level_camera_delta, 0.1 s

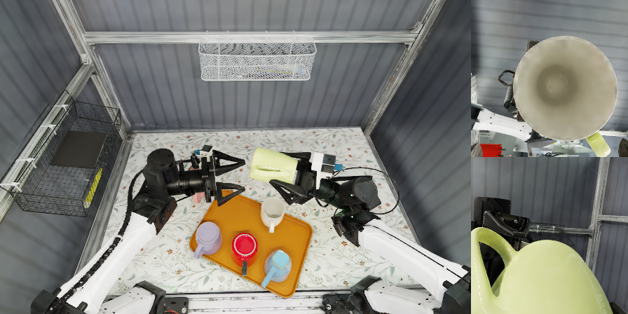R 104 503 367, -91 -31 28, 32 -7 94, 77. L 6 513 351, 99 1 13, 0 -99 11, 97. Camera 882, -1 78 63, 100 1 0

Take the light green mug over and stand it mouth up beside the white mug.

R500500500500500500459 L519488516506496499501
